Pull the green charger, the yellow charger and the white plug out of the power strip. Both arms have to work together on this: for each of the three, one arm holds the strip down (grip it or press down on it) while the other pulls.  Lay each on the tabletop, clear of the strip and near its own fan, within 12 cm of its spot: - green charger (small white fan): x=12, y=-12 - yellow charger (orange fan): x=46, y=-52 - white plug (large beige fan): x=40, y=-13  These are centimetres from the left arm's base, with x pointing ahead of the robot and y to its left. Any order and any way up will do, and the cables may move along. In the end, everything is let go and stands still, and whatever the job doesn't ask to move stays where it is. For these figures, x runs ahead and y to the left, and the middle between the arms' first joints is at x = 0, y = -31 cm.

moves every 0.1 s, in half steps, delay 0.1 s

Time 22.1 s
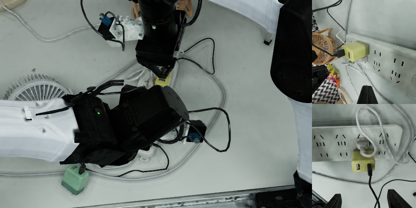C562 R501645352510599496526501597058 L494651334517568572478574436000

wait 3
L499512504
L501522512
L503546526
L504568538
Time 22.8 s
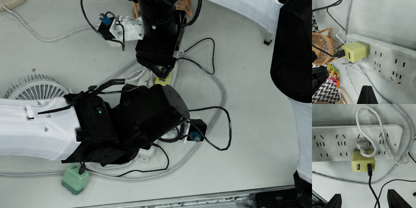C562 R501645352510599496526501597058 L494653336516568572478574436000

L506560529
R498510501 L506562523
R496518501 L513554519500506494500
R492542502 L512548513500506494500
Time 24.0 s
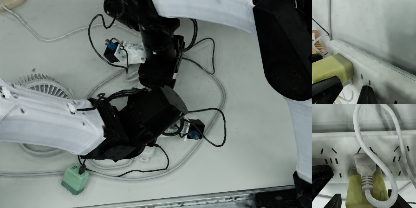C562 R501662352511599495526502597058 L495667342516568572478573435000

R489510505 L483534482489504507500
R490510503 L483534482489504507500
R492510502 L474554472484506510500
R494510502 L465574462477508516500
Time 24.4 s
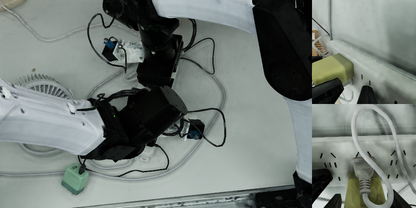C562 R500662352510599496526501597058 L495667342517567572479574436000

R497508503500500500460 L456590452471510522500
R499504502500500500460 L447604442462512529500
R500500500500500500470 L449604441463512531500
R499500496498500501471 L447602442463512531500
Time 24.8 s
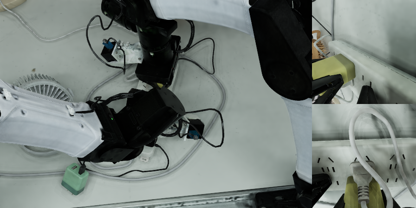C562 R500663353510599497526500597040 L495667342518566573480575437000

R496488501501500504471 L447602442463512531500
R491474506506500507471 L447602442463512531500
R488462509508500508490 L449602441463512531500
R487450512511500511490 L447602442463512531500
R484438517514500515490 L447602442463512531500
R480426520517500516490 L447602442463512531500
R479414522520500520490 L447602442463512531500
R478404525522500521490 L447602442463512531500
R477392523522500521490 L447602442463512531500
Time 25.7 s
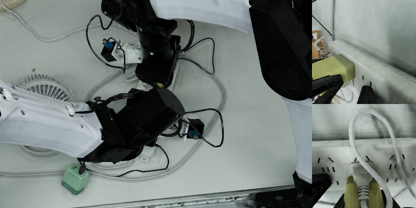C562 R500663353510599497526500597040 L495667342518566573481575437000

R477382523522500521490 L447602442463512531500
R477374523520498521490 L449602441463512531500
R482380519520498520490 L449602439463512533500
R492418510512498513490 L457586449468510527500
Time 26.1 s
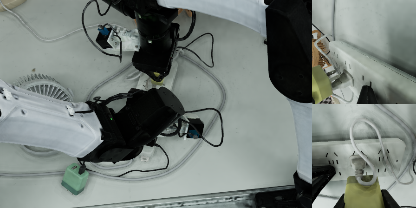C562 R497651356503600504526496596040 L495667342518566573481575437000

R501444502508500506490 L466570459473510524500
R504458499 L472558466479508520500
R502458501505498505490 L476546471482506517500
R499460504506500507490 L479538475483506515500
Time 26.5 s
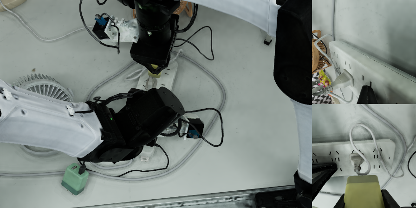C562 R497649356503600504526495596040 L495667342518566573481575437000

R499462504506500507490 L482532478487506514500
R499464504508500506490 L485526481489504511500
R499464504508500506490 L488522485489504511500
R499466504508500506490 L488518487490504511500
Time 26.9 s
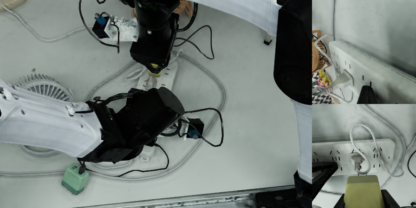C562 R497648356503600504526495596040 L495667342518566573481575437000

R501470504505500505490 L491512488492502508500
R501482502 L491510490494502508500
R502496501 L492508492496502507500
R502506501 L492508492496502507500
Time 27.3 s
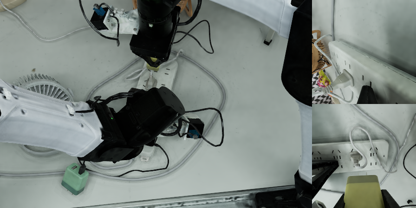C562 R496643356500600507526493596040 L495667342518566573481575437000

R502506501 L492508492496502507500
R502506501 L492508492496502507500
R500506500 L492508492496502507500
R500506500 L492508492496502507500
R500506500 L492508492495502505500
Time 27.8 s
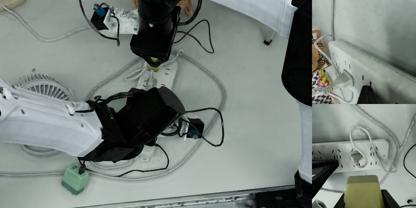C562 R496643356500600507526494596040 L495667342518566573480575437000

R500506500 L494506491495502505500
R500506500 L494506493
R500506500 L496506493
R500506500 L496506493
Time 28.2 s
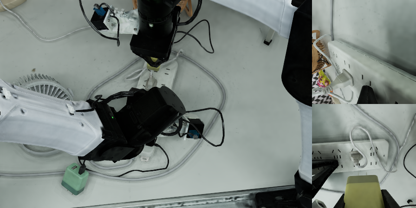C562 R496643356500600507526494596040 L495667342517567572479574436000

R500506500 L497506495
R500506500 L497506495
R500504500 L497506497
R500504500 L497506497
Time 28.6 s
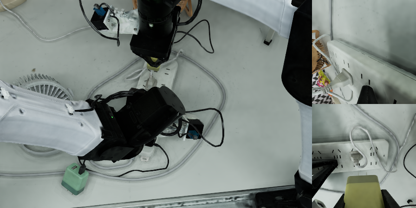C562 R496643356500600507526494596040 L495667342517567572479574436000

R500504500 L497506497
R500504500 L499504496
R500504500 L499504496
R500504500 L497504497
L498504499
L498504499
L499504498
L499504498
R511500510 L499504498
R519500518 L498504499
R532502529504506507490 L499504498
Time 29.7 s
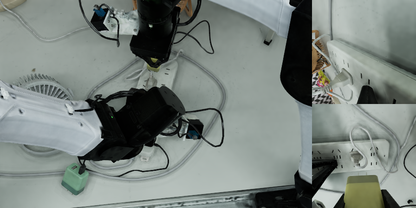C562 R497644356500600506526494596040 L495667342517567572479574436000

R544504540507512512490 L499504498
R550502549514520523490 L499504498
R542484557523524533490 L499504498
R533476562530526542490 L499504498
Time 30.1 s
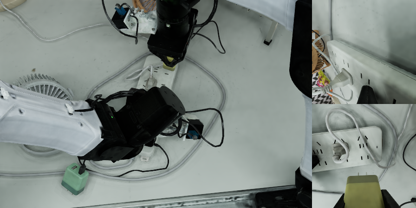C562 R508650362500600507536494593040 L495667342517567572479574436000

R526476566531528546490 L499504498
R524486566531528546490 L499504498
R522490569531530546490 L498504499
R521490571531532546490 L498504499
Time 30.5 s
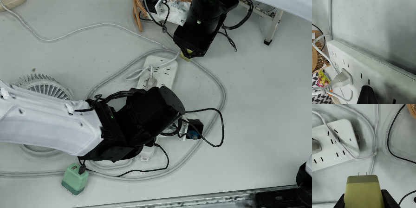C562 R517652369487598517552492585040 L495667342517567572479574436000

R520486573533532547490 L499504498
R518484576535532546490 L499504498
R520486575537532546490 L499504498
R516490576537532546490 L498504499
